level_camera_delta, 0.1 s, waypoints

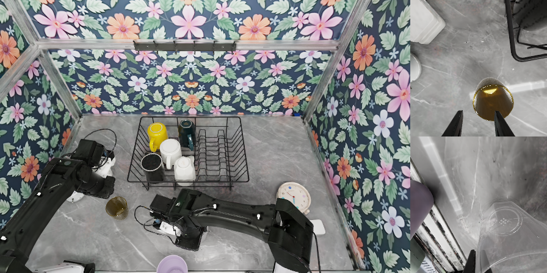R -34 802 231, 4 100 -1, 25 0 97, 6. L -328 746 373, 2 96 27, 98 3 -18, 36. Camera 900, 1 78 63, 100 -1 0

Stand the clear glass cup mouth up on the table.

R492492499501501504494 L491520491498507497499
